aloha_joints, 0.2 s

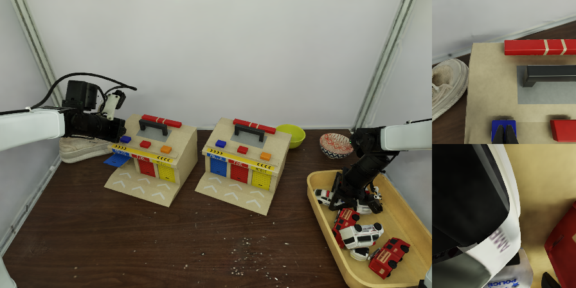R joints -1 114 73 -48 -22 115, 358 -344 24, 2 36 -93, -90 41 14, 58. L joints -9 105 79 -15 10 8, 507 289 173, 71 -28 -64, -37 -93 0, 0. Camera -177 16 669, 78 -1 -63, -1 -100 0
[-0.161, 1.831, 1.384, -0.259, 0.168, 0.146, 0.00, -0.011, 1.995, 1.282, -0.844, -0.386, 2.012, 0.66]

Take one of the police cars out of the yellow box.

[-0.161, 1.831, 1.384, -0.259, 0.168, 0.146, 0.00, 0.054, 2.026, 1.387, -0.948, -0.212, 1.979, 0.67]
